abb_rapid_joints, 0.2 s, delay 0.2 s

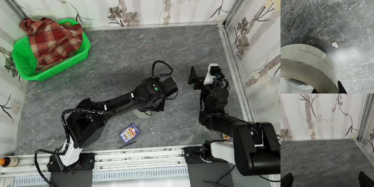R joints 0 79 11 63 2 1, 359 -311 160, 100 -3 -9, -4 -100 -2, 96. L joints -60 124 100 -60 -2 -49, 228 -76 59, 9 -7 -99, -21 -98 5, 24. Camera -13 -8 865, 36 -1 -93, -6 -100 -1
T_ROB_R: MoveAbsJ [-0.1,78.8,11.2,63.1,1.7,1.4], vmax, fine, tool0;
T_ROB_R: g_MoveTo 95.6;
T_ROB_L: MoveAbsJ [-60.2,123.9,100.1,-59.9,-1.5,-48.6], vmax, fine, tool0;
T_ROB_L: g_MoveTo 23.8;

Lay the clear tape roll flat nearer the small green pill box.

T_ROB_L: MoveAbsJ [-60.2,126.2,99.0,-59.1,-2.5,-48.4], vmax, fine, tool0;
T_ROB_L: g_MoveTo 0.0;
